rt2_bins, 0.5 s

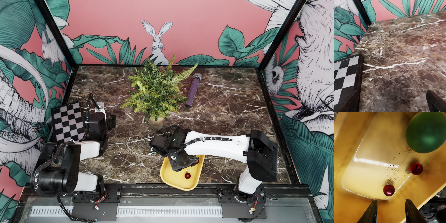R 103 -60 88, 4 -17 -98, 31 -93 18, 39. L 344 335 81, 86 27 -43, 19 -96 -22, 94. Camera -162 28 924, 53 -2 -85, 0 -100 2

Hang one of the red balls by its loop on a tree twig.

0 119 134 124 125 141 129 150 128 128 128 128 128 128 0
